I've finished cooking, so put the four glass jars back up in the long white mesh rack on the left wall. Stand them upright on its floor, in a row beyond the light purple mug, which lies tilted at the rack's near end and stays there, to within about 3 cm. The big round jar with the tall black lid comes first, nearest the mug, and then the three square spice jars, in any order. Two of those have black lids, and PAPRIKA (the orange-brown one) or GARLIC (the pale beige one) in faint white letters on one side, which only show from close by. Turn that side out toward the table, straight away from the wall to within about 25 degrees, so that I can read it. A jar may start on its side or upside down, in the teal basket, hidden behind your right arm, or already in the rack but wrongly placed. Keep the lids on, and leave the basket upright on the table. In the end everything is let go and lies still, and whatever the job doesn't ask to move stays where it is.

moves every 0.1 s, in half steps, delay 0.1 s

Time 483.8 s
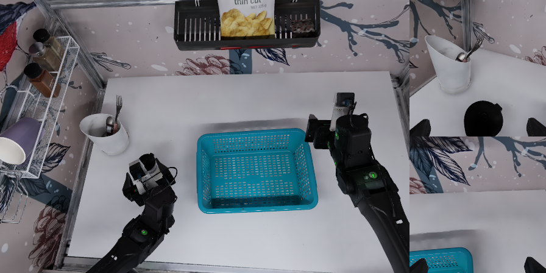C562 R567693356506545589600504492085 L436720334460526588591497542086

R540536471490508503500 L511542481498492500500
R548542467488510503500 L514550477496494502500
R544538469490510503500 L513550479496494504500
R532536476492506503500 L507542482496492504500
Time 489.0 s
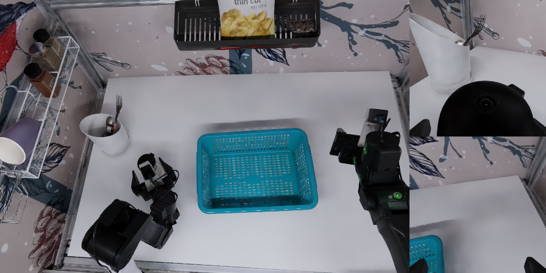C562 R581697346515549586598505480085 L431740345455514588589503545086

L505490514504504496460
L505490514504502496460
L503492510504502496460
L503492508504502498460
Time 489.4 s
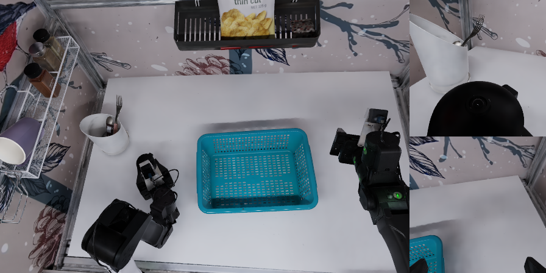C562 R581697346515549586598505480085 L432740346456514589590503544053

L502492506504502498460
L502492502500500500490
L502492500494500502490
L502478498492500503490
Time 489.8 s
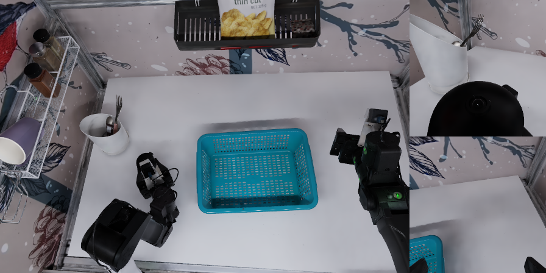C562 R581697346515549586598505480085 L432740346456515589590503544053

L502466498492500503490
L498448504
L497436510498498500490
L484416525498492498490
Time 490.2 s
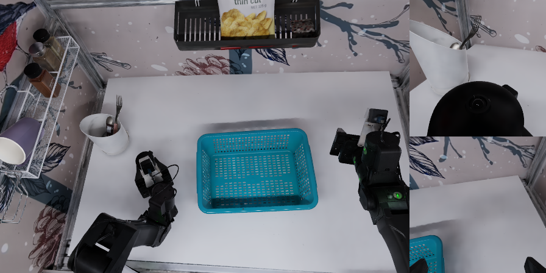C562 R581697346515549586598505480085 L432735347457519588590507542053

L472400536498486498490
L463382543500480498490
L461378543500478498490
L458378537498478498490
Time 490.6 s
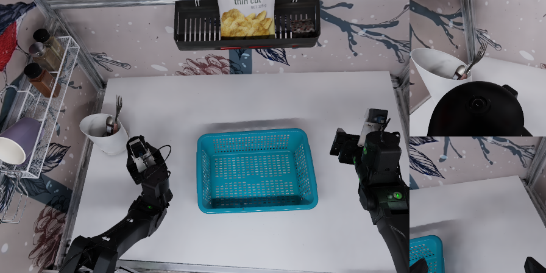C562 R581697346515549586598505480085 L428720353452519586588505548053

L454376533498476500490
L452370525500474500490
L449364519500472500490
L447364512500470500490
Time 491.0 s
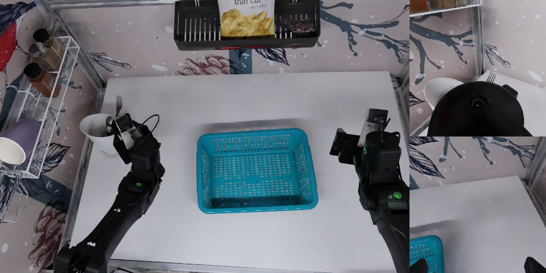C562 R581697346515549586598505480085 L422700361444521581583505556053

L446368508500468500490
L444380502496466502490
L446388496492466503490
L443388484492464503490
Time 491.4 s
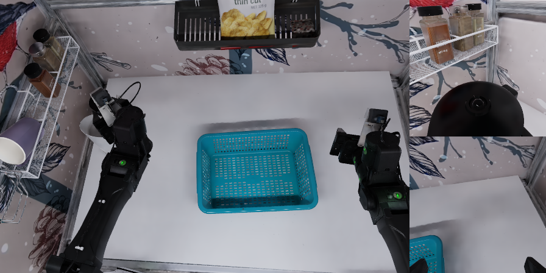C562 R581697346515549586598505480085 L415677365435520573575502566053

L442386474494464502490
L443386462498464504490
L445390456498464504490
L457410461502470502490
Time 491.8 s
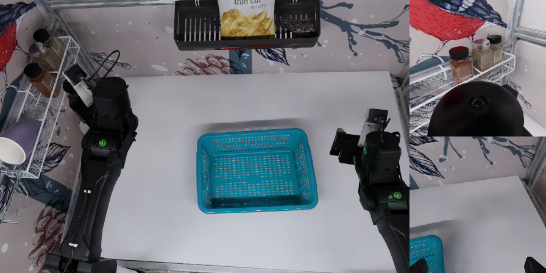C562 R581697346515549586598505480085 L408656364426520564566502575053

L468426472508476501490
L481464481504484502490
L487488489500488502490
L490498495500490502490
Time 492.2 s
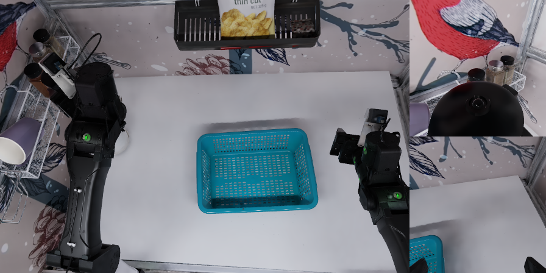C562 R581697346515549586598505480085 L404645360422519559560499580053

L492496497502490502490
L492490495506490502490
L492484495508490501490
L493484492508492501490
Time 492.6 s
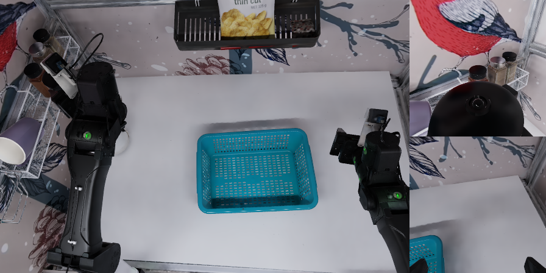C562 R581697346515549586598505480085 L403646360421520558559501581053

L496486494506494502490
L498492498504496502490
L498494500
L500494502
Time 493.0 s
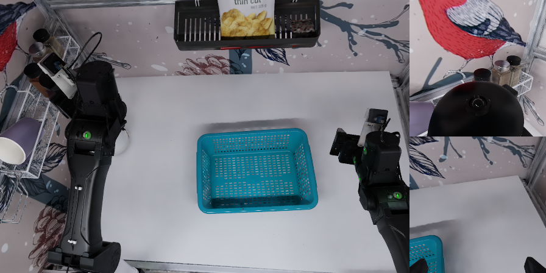C562 R581697346515549586598505480085 L402645359419518555556500583053

hold
hold
hold
L502504502
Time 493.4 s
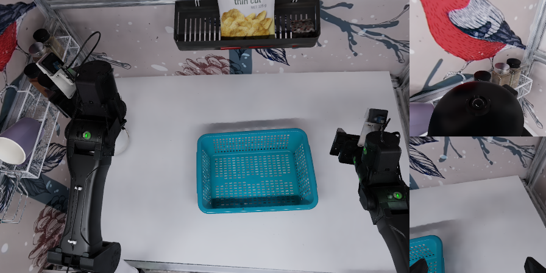C562 R581697346515549586598505480085 L402644359418517555556499583053

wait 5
L483502509
L463500517
L437498524
L424498531
L428494535502506500490
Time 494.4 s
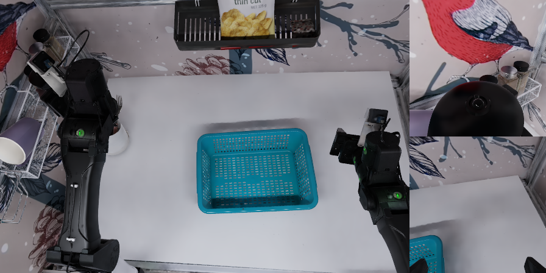C562 R581697346515549586598505480085 L393645361417518552553501585053

L428492533504508500490
L428488531504508500490
L442486526506508500490
L445484522506508500490
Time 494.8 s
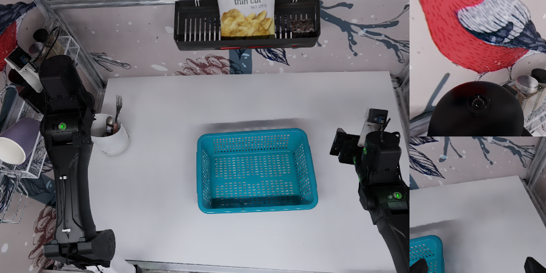C562 R581697346515549586598505480085 L379646365415519550551502586053

L445486522506508500490
L451482519508506501490
L457482515510504501490
L479488511510504501490
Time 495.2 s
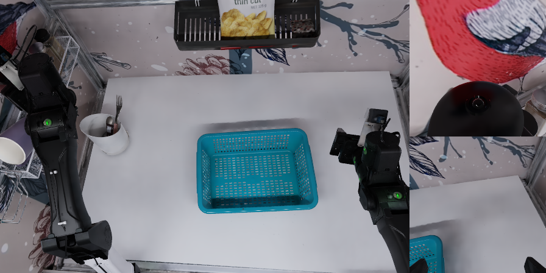C562 R581697346515549586598505480085 L369646366415519549550502586053

L495490508514506501490
L500500506514506501490
L502516504512506501490
L504512494512504501490
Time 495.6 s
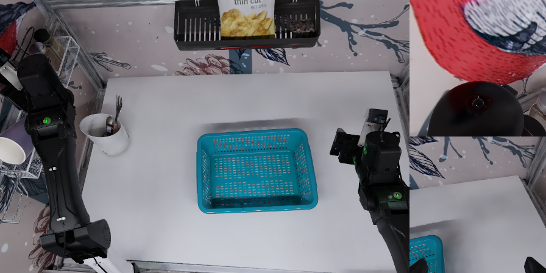C562 R581697346515549586598505480085 L368653369415520549551503586053

L505496484518504503490
L507486480522504503490
L506488478522504503490
L507492480520502503490
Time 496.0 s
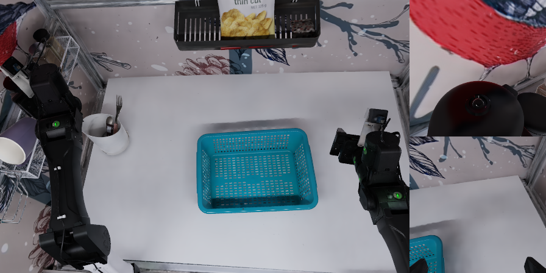C562 R581697346515549586598505480085 L368661369415521549551503586053

L505498484516502501490
L505504488510502501490
L503510490504502500490
L503512492
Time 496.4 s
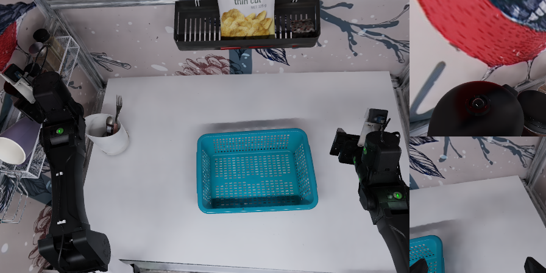C562 R581697346515549586598505480085 L368660368415516550551499586053

L504516494496504496490
L504516494494504496516
L504516494494502496516
L504516494494502496515
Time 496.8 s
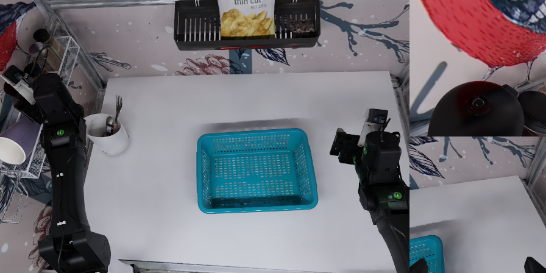C562 R581697346515549586598505480085 L368660367415515551551498586067

L504516494494502496500
L504518494494504496500
L504516494494504496500
L509512487492500497500
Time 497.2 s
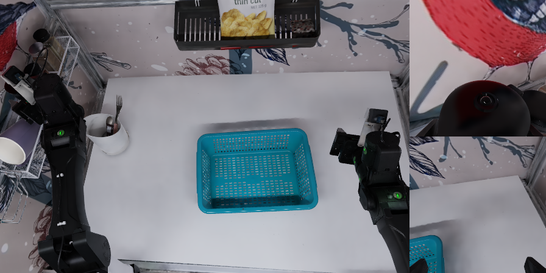C562 R581697346515549586598505480085 L368661367415516551551498586068

L515504481490498495500
L530484472490496497500
L542462463490494497500
L559438460498496500500
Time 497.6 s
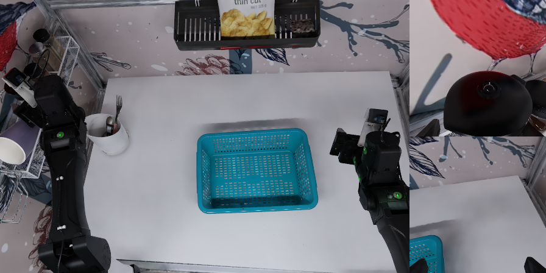C562 R581697346515549586598505480085 L372661364415520549551502586068

L569426457504498500500
L571446457
L566468461
L554488468498494500500
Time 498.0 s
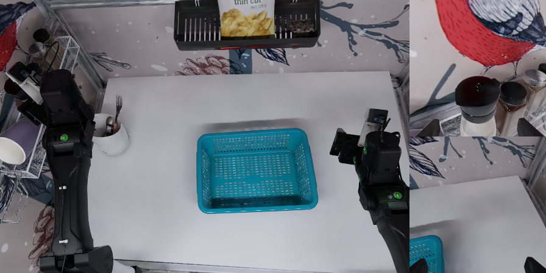C562 R581697346515549586598505480085 L384649359416518552552498585068

L542498475496494500500
L533496480498494500500
L527494482
L523490484
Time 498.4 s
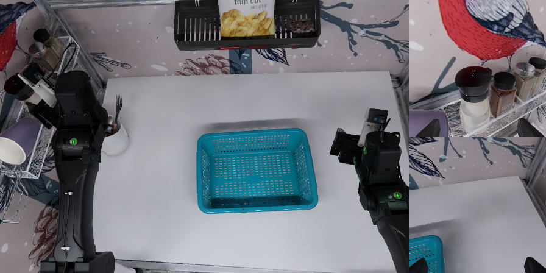C562 R581697346515549586598505480085 L390650357416519551552500585068

L519486485
L517486487502498502500
L517490489
L519492491
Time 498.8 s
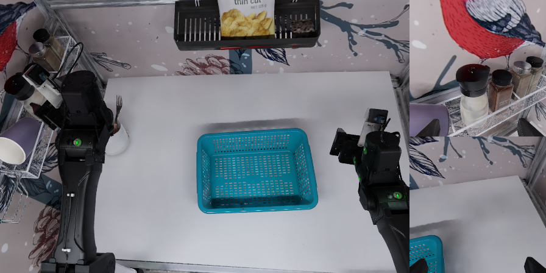C562 R581697346515549586598505480085 L393648355416518551552499585068

L520494493
L512498495
L506498496
L502498496
